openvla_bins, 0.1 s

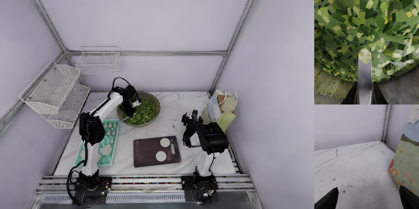R 262 83 959, 32 -59 74, 95 23 -22, 93. L -190 75 925, 3 59 81, 76 51 -40, 19. Camera 876, 0 -64 -77

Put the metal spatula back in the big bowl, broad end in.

128 128 128 128 128 128 255 128 128 128 128 128 128 41
